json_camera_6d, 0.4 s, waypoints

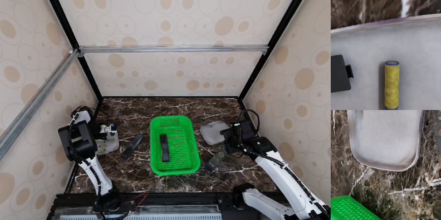R 309 154 778, -5 8 100, 30 95 -6, 72. L -380 170 941, 21 57 79, 16 78 -60, 22. Camera 881, 1 -65 -76
{"right": {"position": [0.309, 0.154, 0.778], "rotation": [0.953, -0.293, 0.073, 0.298, 0.953, -0.063], "gripper": 0.072}, "left": {"position": [-0.380, 0.170, 0.941], "rotation": [0.964, -0.255, -0.073, 0.161, 0.781, -0.603], "gripper": 0.022}}

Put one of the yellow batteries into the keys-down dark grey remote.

{"right": {"position": [0.309, 0.154, 0.778], "rotation": [0.953, -0.294, 0.073, 0.299, 0.952, -0.063], "gripper": 0.072}, "left": {"position": [-0.378, 0.188, 0.961], "rotation": [0.962, -0.263, -0.074, 0.159, 0.761, -0.629], "gripper": 0.022}}
